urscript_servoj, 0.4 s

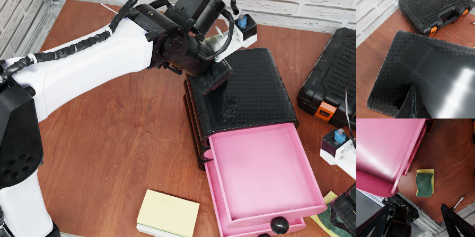R joints 22 59 59 -81 -2 -25, 155 -238 178, 11 9 -99, 73 -69 2, 90. L joints -33 101 88 -40 12 16, 368 16 201, 37 -50 -79, -80 -60 0, 0. Camera -101 24 766, 53 9 -84, 18 -98 1
servoj([0.3779, 1.0360, 1.0379, -1.4212, -0.0427, -0.4447]) # right
rq_move(8) # right
servoj([-0.5823, 1.7630, 1.5391, -0.7019, 0.2022, 0.2756]) # left
rq_move(255) # left

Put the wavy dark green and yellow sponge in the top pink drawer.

servoj([0.1555, 1.0148, 0.8358, -1.2563, -0.1023, -0.6839]) # right
rq_move(5) # right
servoj([-0.5829, 1.7799, 1.5383, -0.7266, 0.1961, 0.2706]) # left
